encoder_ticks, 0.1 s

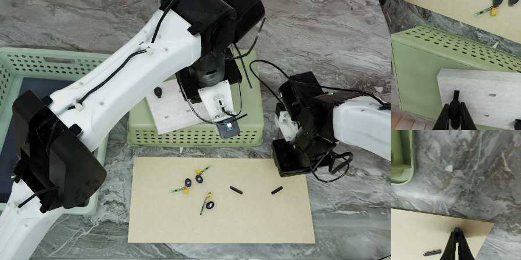R joints 16 97 51 -45 1 7, 251 -232 16, -1 0 -100, 15 -99 0, 5. L joints -45 142 147 -84 1 117, 358 -59 132, 12 -13 -98, -29 94 -16, 14. Camera 4 9 712, 43 -6 -90, -3 -100 6
2231,3146,2630,1534,2055,2130,5,1534,3662,3719,1087,2058,3383,14

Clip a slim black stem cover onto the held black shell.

2232,3153,2629,1542,2055,2131,1,1534,3639,3721,1086,2058,3383,0
